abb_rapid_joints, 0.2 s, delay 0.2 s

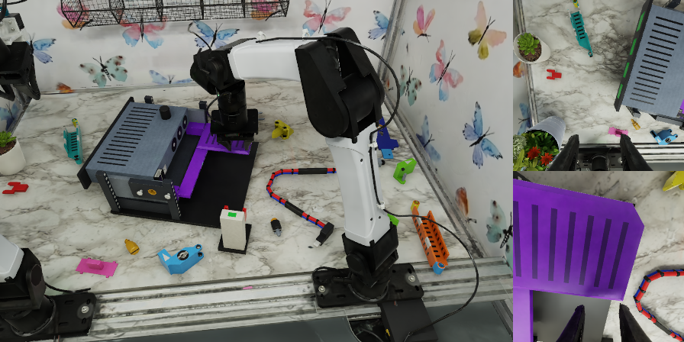R joints 37 114 91 -61 8 41, 335 -82 101, 17 -4 -98, -9 -100 3, 35. L joints 0 90 108 -92 0 -1, 297 303 301, 27 0 -96, 0 -100 0, 41. Camera -307 -70 685, 69 -6 -72, -10 -100 -1
T_ROB_R: MoveAbsJ [36.8,113.8,91.2,-61.5,8.4,41.2], vmax, fine, tool0;
T_ROB_R: g_MoveTo 35.2;
T_ROB_L: MoveAbsJ [-0.2,89.6,107.9,-92.4,0.4,-0.6], vmax, fine, tool0;
T_ROB_L: g_MoveTo 41.0;

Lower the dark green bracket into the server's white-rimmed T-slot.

T_ROB_R: MoveAbsJ [30.0,109.1,83.6,-68.2,11.9,29.4], vmax, fine, tool0;
T_ROB_R: g_MoveTo 35.5;
T_ROB_L: g_MoveTo 40.0;
